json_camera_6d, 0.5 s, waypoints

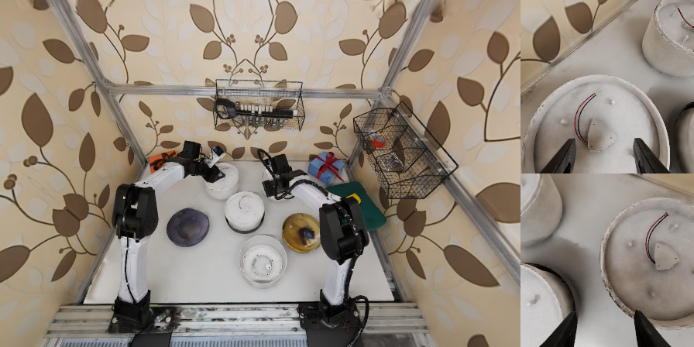R 49 61 934, -23 16 96, 92 -29 27, 53. L -188 -7 985, 54 11 84, 66 57 -50, 54. Camera 863, 2 -66 -75
{"right": {"position": [0.049, 0.061, 0.934], "rotation": [-0.320, -0.944, 0.084, 0.919, -0.288, 0.268], "gripper": 0.053}, "left": {"position": [-0.188, -0.007, 0.985], "rotation": [0.528, -0.817, -0.231, 0.659, 0.566, -0.495], "gripper": 0.054}}

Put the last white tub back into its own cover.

{"right": {"position": [-0.050, 0.115, 0.860], "rotation": [-0.543, -0.831, 0.120, 0.787, -0.453, 0.419], "gripper": 0.054}, "left": {"position": [-0.190, -0.020, 0.970], "rotation": [0.525, -0.815, -0.246, 0.659, 0.572, -0.488], "gripper": 0.054}}
